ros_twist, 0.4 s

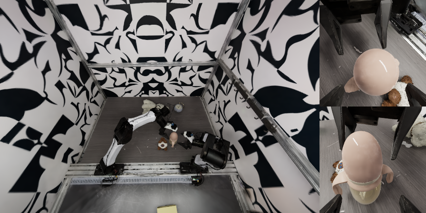R 193 -231 88, 40 86 -32, 91 -41 2, 78. L 224 -150 115, -45 -57 -68, -81 59 4, 84. Camera -135 -57 893, 64 -1 -77, -2 -100 0

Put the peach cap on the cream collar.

right_twist: {linear: {x: -0.004, y: -0.025, z: 0.027}, angular: {x: -0.14, y: 0.05, z: -0.05}}
right_gripper: {position: 0.078}
left_twist: {linear: {x: 0.020, y: 0.026, z: 0.048}, angular: {x: 0.01, y: 0.00, z: 0.00}}
left_gripper: {position: 0.084}
